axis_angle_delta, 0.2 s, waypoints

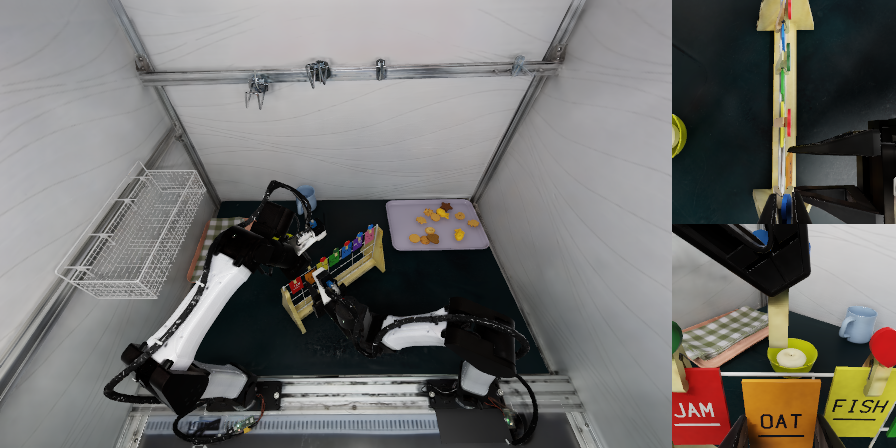R 257 109 188, 79 60 -10, 60 -80 1, 36. L 267 124 276, 34 -41 -84, -79 -62 -2, 8. Camera -121 33 895, 64 1 -77, -1 -100 -2

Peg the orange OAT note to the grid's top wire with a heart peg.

right position: -0.1 -0.1 0.4; rotation: 0.92 0.31 -0.22 0.5; gripper: 2.5
left position: 0.2 -0.1 -0.3; rotation: 0.93 0.36 -0.09 0.4; gripper: 0.0
